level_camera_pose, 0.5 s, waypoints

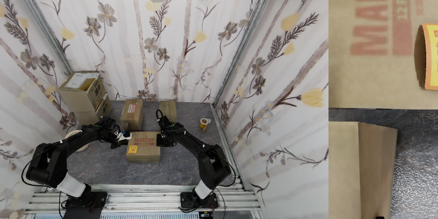R 4 776 394, -29 95 14, 96 29 6, 0. L -213 782 399, 68 73 5, 4 3 -100, 0. Camera 883, 2 75 67, 100 -3 0
R501694348471595514596529506000 L447696350568573505504503400000

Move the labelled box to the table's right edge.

R494683347461591513592538510000 L456684348575566500498502400000
